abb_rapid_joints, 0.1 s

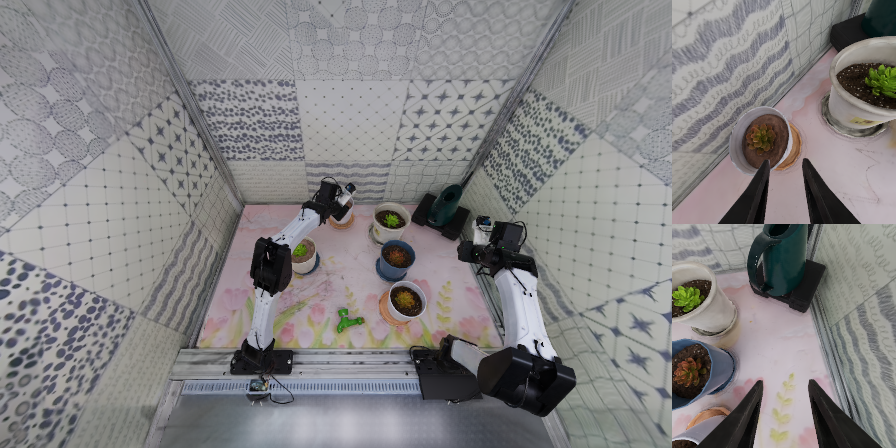R joints -22 65 63 -47 -7 -8, 306 -397 233, 64 -12 -76, -18 -98 1, 45. L joints -26 126 113 -24 6 24, 555 24 189, 65 -44 -62, -70 -68 -24, 36. Camera -98 55 887, 62 0 -78, 0 -100 0
T_ROB_R: MoveAbsJ [-22.0,65.5,62.7,-46.6,-6.6,-8.2], vmax, fine, tool0;
T_ROB_R: g_MoveTo 45.4;
T_ROB_L: MoveAbsJ [-25.6,126.4,113.2,-24.0,6.1,24.0], vmax, fine, tool0;
T_ROB_L: g_MoveTo 35.8;

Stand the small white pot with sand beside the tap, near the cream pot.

T_ROB_R: g_MoveTo 45.6;
T_ROB_L: MoveAbsJ [-25.9,137.6,129.8,-31.5,6.9,22.3], vmax, fine, tool0;
T_ROB_L: g_MoveTo 36.3;
